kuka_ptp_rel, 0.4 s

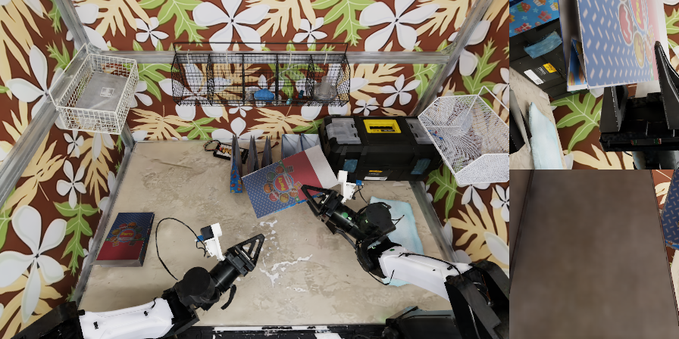R joints 23 77 25 59 -27 74, 319 -77 247, 62 77 11, 32 -12 -94, 44. L joints -58 56 6 54 -16 -66, 199 60 204, 73 -68 5, -30 -25 92, 79. Camera -107 68 878, 62 -1 -78, -1 -100 0

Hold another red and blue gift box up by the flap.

R: PTP_REL {A1 -0.03, A2 -4.93, A3 -3.39, A4 -0.59, A5 1.82, A6 3.54}
R: GRIP(41.5)
L: PTP_REL {A1 -4.66, A2 5.83, A3 0.63, A4 7.60, A5 -5.02, A6 -0.83}
L: GRIP(79.5)
